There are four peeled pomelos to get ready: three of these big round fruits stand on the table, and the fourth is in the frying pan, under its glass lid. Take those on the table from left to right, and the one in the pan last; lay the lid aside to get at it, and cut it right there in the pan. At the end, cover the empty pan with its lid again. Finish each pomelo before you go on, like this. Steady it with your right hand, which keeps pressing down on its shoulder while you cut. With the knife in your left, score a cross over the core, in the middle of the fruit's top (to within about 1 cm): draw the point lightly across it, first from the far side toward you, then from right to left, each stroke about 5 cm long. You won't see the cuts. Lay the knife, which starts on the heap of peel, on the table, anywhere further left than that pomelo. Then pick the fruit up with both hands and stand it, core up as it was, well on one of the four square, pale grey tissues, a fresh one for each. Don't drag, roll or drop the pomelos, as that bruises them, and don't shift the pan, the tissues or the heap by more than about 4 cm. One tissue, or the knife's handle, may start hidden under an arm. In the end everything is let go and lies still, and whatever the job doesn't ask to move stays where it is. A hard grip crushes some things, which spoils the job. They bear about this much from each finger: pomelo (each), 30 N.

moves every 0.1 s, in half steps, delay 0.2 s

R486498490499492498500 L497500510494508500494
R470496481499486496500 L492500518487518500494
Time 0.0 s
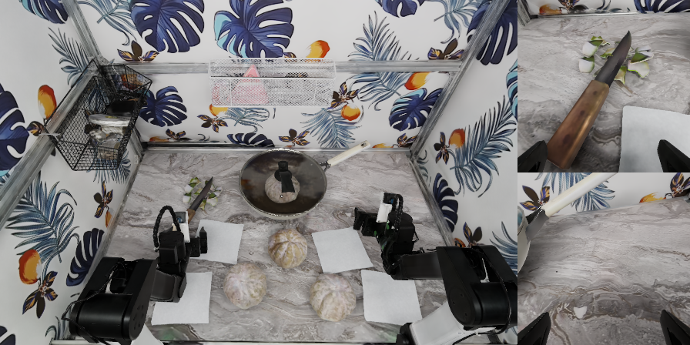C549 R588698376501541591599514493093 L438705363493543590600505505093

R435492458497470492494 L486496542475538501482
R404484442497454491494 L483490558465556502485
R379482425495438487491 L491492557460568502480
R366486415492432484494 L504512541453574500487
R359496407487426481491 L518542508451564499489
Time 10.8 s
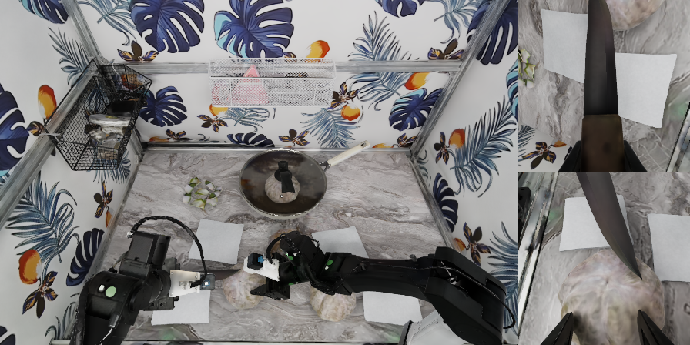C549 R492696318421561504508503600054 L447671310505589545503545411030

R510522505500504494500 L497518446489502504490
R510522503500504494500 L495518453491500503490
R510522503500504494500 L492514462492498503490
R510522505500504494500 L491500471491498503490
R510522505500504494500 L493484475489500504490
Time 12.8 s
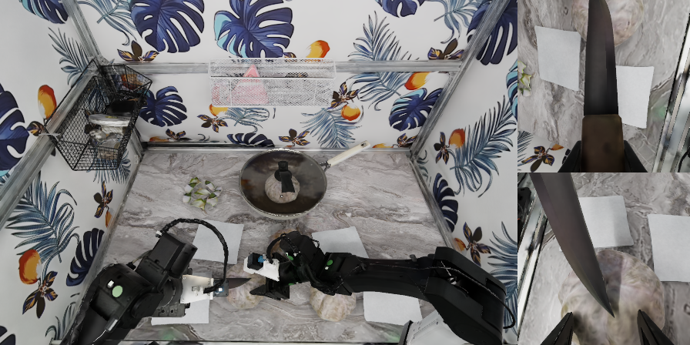C549 R492696318421560504508503600054 L454667305505591541501541409030

R510522505500504494500
R510522505500504494500
R510522505500504494500
R510522505499504492500
R510522503499504492500 L499508498
R510522505500504494500 L499514498
R510522505500504494500 L499522496
R510522505500504494500 L496532495
R510522505500504494500 L493536494
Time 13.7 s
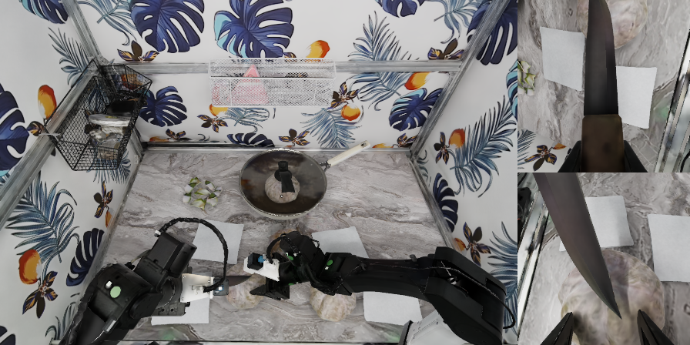C549 R492696318420560504508503600054 L455666306506591542501542409030

R510522505500504494500 L494536496
R510522503499504492500 L497534497
R510522503500504494500 L497532497
R510522505499504492500 L496528495
R510522505500504494500 L495524493494500502490
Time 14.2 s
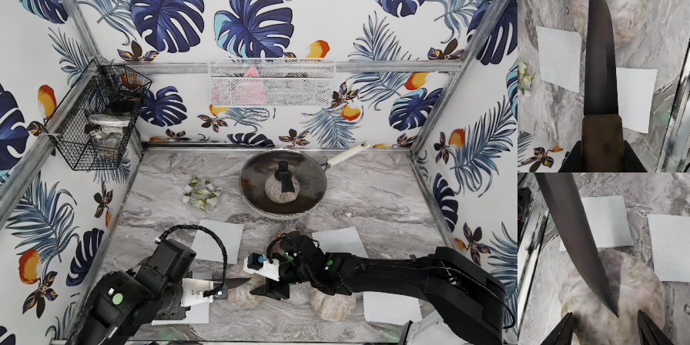C549 R492696318420560504508503600054 L454670305507590543502543410030

R510522505500504494500 L486518492494500502490
R510522505499504492500 L478516493492500503490
R510522505499504492500 L469516490493502505490
R510522505500504494500 L468516488492506503490
R510522505500504494500 L463518486493508505490
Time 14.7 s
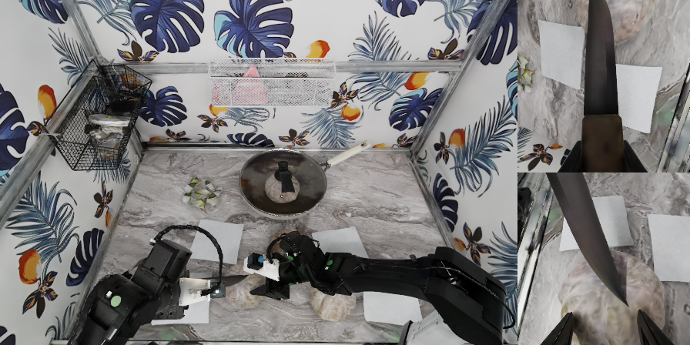C549 R492696318420560504508503600054 L452671306506589544504544410030

R510522505499504492500 L461520482491510503490
R510522505499504492500 L470524481490514502490
R510522505499504492500 L474526482489516500490
R510522503500504494500 L485528482490518497490
R510522505500504494500 L490528485492518496490
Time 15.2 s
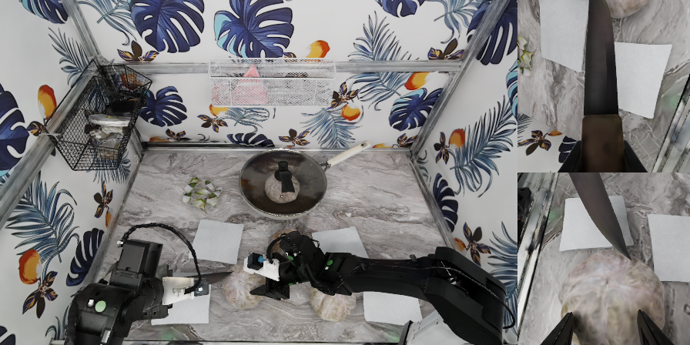C549 R492696318420560504508503600054 L442671306501589546507546411030

R510522505500504494500 L499504485493518494490
R510522505499504492500 L503482486493516494490
R510522505499504492500 L499462492494510489490
R510522505499504492500 L492450496496504484490
R510522503499504492500 L480494514495486470490
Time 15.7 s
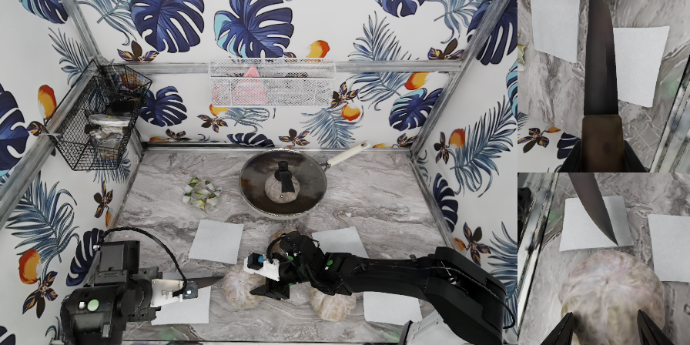C549 R492696318420560504508503600054 L437670305501590544505544410030

R510522505500504494500 L475538531497474456490
R508514504499504492500 L467584555499460441490
R505506502499504492500 L460604577507450431490
R503496501499504492500 L452608596514440429490
R501486502500504494500 L448602607520432428490
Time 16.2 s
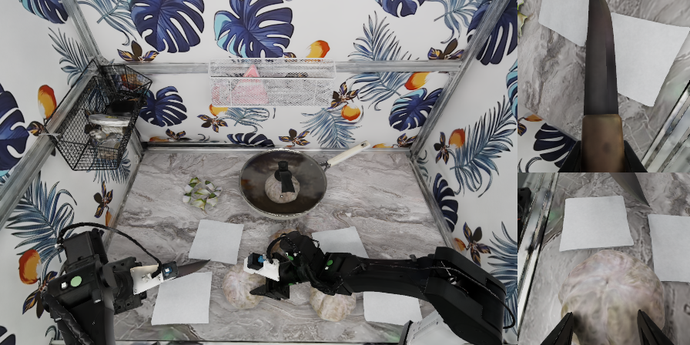C549 R492696318420560504508503600054 L426674310507591541534537413030

R496472501500504494500 L444596613524426427490
R494460500 L437588613525422429490
R491450499 L449582598525434440490
R490442497 L458576584524444449490
R492440495 L483554558522466466490
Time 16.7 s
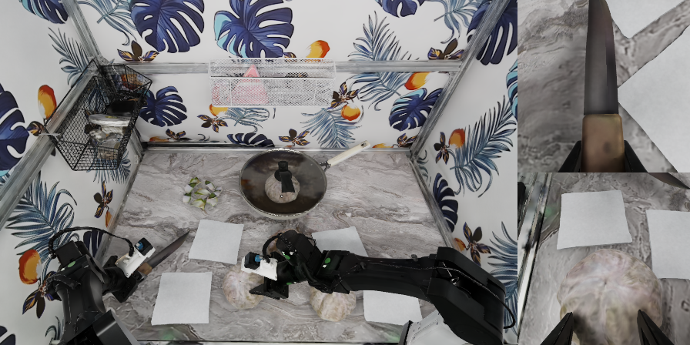C549 R491695318424565506510502600054 L412699325522585549580513442030

R491438493500500506500 L495540538520480478490
R493444494501500508500 L506516521516492486490
R493452494501500508500 L513506512512498487490
R496458495499500509500 L517500506508500486490
R496458495499498509500 L522502501505502485490
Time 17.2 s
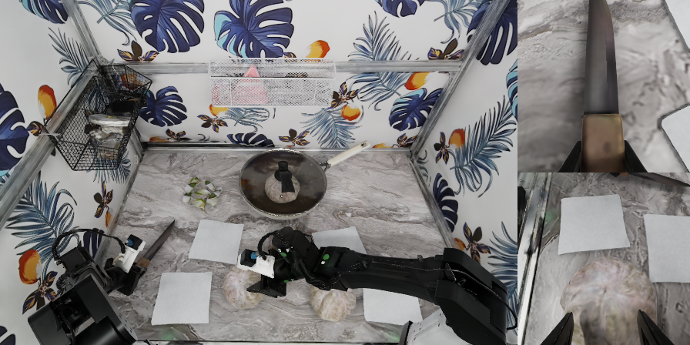C549 R490692318425566507511502599054 L406710334521578559591506460030

R494456496501498508500 L525504497505502483490
R494456496502498510500 L524504495505502483490
R492460496502498510500 L522502496503502486490
R496474495500498506500 L516502496501502491490
R496490495 L510500498
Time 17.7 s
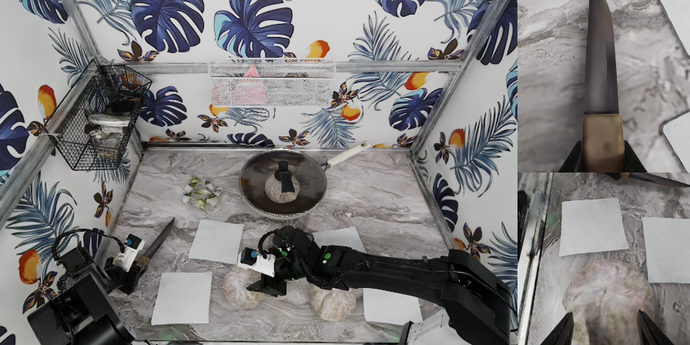C549 R490688318424565508511501599054 L407710334523576561592505460030

R498500494 L508502497
R499502496 L505502496
L503502497
hold
hold
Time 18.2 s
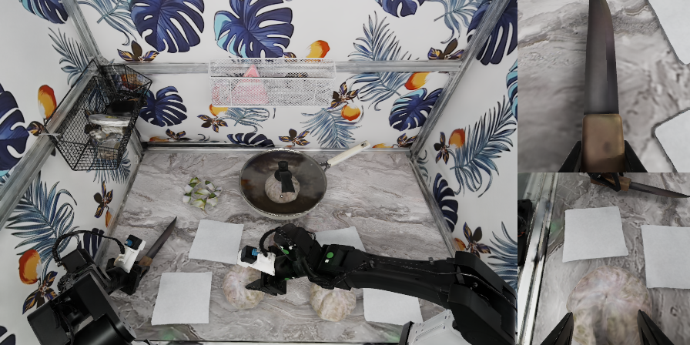C549 R490686318423563507510502599054 L408710334525575562591502460030

hold
hold
L500508500
L500514500
L498524501
L496526501
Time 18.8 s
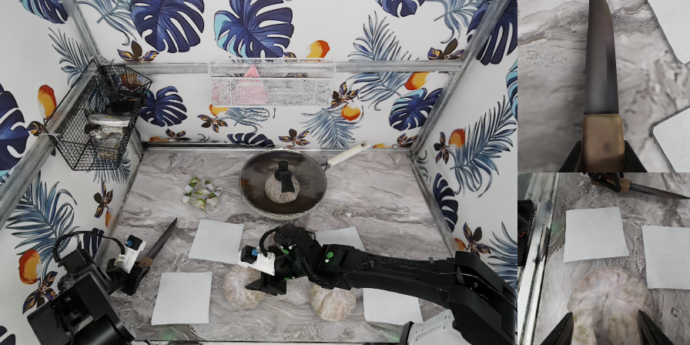C549 R490686318423563507510502599054 L409711334526575561591501460030

L493524505
L492520507504500505490
L490510508505500507490
L490504508504500505490
L492504503501498504527
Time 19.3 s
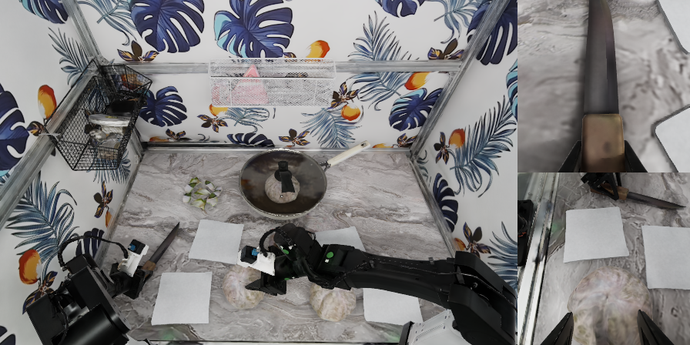C549 R490686318423563507510502599054 L409715333527575560591499459030

L494504502501500504527
L496504501501500504523
L498506501
L497504499
L497504499
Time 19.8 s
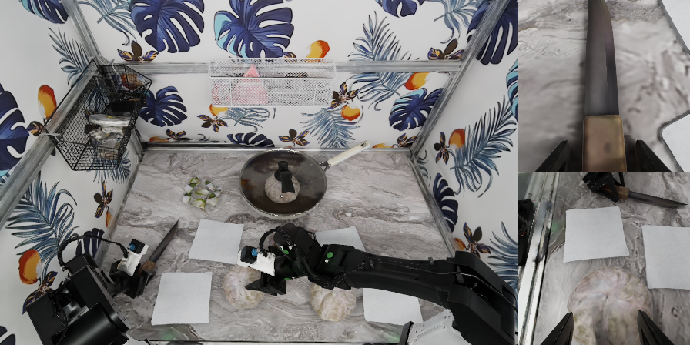C549 R490686318423563507510502599054 L409715334526574562591501459056

L497504499
L499504498
L498486494
L497466491
L503440484496504500500
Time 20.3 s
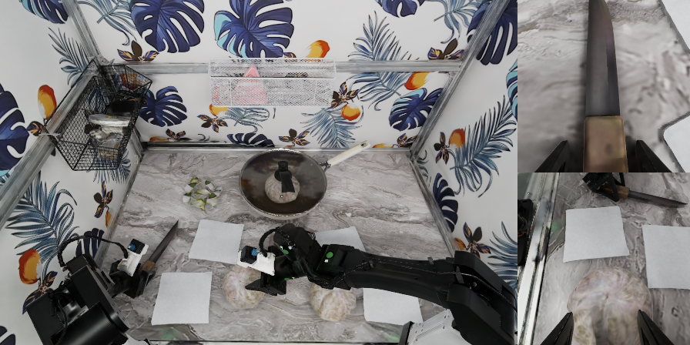C549 R490686318423563507510502599054 L409715334526574562591502459056

L505414483496510501500
R516514498506504500512 L536432482491532499513
R532526499512506498512 L576466476483552494513
R567556497525514493534 L622502466471574485521
R594568495538522492528 L647518460464590483514
